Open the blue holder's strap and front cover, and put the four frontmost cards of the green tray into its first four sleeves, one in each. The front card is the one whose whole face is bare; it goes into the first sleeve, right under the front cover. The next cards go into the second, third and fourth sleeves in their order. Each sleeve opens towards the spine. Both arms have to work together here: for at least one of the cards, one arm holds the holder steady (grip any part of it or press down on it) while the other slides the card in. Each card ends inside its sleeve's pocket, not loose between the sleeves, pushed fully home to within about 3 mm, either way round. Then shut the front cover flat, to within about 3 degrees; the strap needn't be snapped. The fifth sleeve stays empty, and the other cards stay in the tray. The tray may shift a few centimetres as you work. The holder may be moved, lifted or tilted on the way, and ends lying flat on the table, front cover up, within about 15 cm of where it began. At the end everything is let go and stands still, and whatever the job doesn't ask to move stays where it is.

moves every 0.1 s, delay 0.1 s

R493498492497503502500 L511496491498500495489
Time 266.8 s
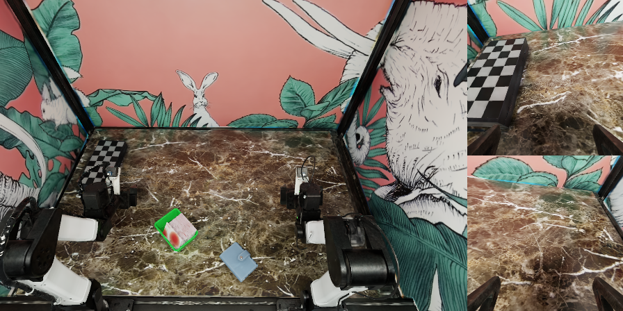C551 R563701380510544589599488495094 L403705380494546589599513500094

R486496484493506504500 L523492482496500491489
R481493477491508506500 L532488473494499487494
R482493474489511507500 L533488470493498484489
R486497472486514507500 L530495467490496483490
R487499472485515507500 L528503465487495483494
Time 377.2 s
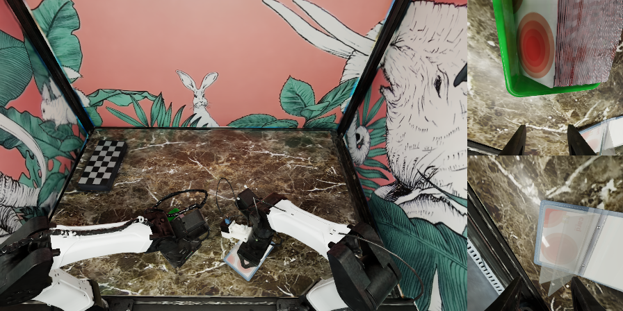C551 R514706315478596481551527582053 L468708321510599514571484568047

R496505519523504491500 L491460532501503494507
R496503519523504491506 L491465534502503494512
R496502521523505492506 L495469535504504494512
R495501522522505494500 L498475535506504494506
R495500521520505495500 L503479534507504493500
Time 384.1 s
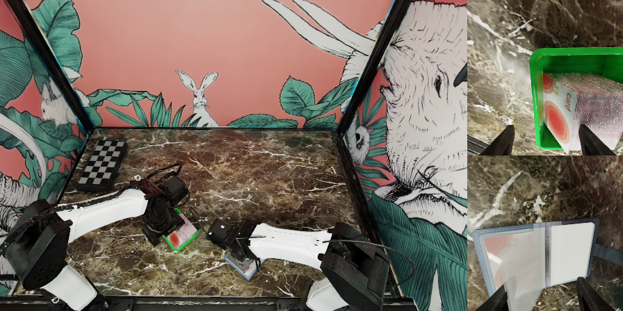C551 R516711326509595529565472571061 L452709334500600498574501567065

R513492517486492511500
R509494516486491512500
R504494514487490513500
R496493508491490511500
R494495506493490509500
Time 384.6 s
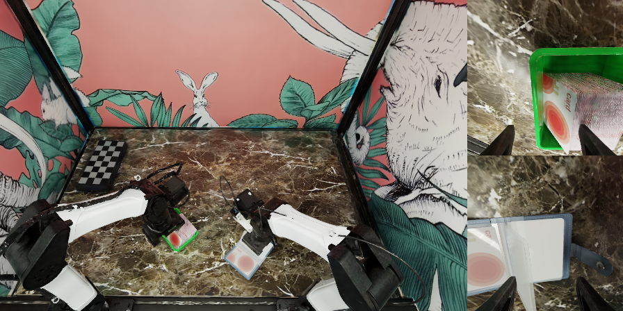C551 R525710334500599515568489572061 L452709334500600498574501567065

R495496505494492507500
R496496507495494507500
R497496508497495506500
R496495507497495506500
R496495507497495506500
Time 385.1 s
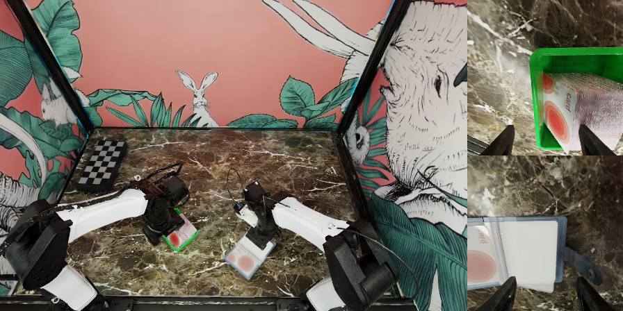C551 R527711336497599510566494575061 L452709334500600498574501567065

R496495508498495506500
R497495507498495506500
R495495504498496506500
R493494503499496506500
R491494502499496506500
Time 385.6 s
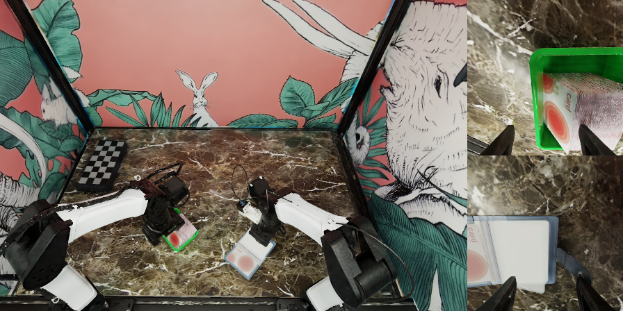C551 R529711338495600508565497576061 L452709334500600498574501567065

R491494502499496505500
R491494502499497505500
R491494502500497505500
R493495501500498504500
R496497500499498503500
